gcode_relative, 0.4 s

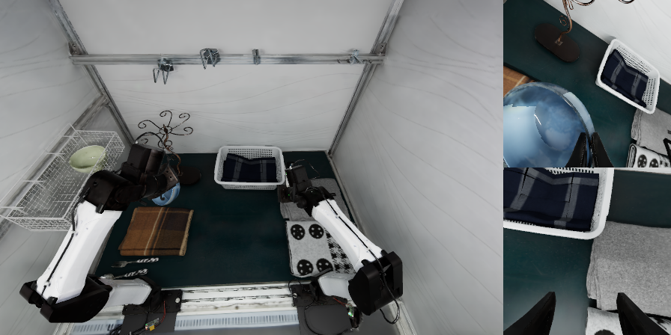R 341 -211 204, 65 6 -76, 10 -100 0, 63. L 285 201 372, 69 -7 -72, 33 -85 40, 3. Camera -131 -36 899, 65 -4 -76, -4 -100 1

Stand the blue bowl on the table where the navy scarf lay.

T1 G91 G1 X0.0 Y0.0 Z0.0 A0.0 B0.0 C0.0 S63.7
T2 G91 G1 X-2.4 Y-75.2 Z-71.4 A10.1 B8.6 C-11.9 S0.0
